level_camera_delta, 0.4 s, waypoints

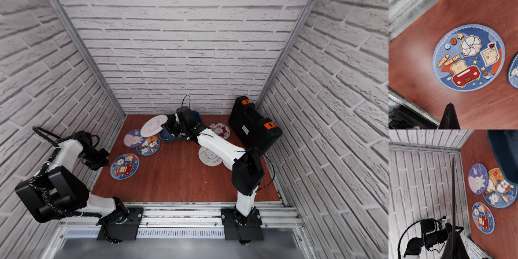R -164 520 442, -83 39 39, 38 92 -12, 2. L -484 677 284, 6 100 4, 56 -6 83, 0. Camera 804, 1 78 63, 100 -1 0

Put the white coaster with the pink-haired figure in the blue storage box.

R593569637484528485498 L472530571496550498500
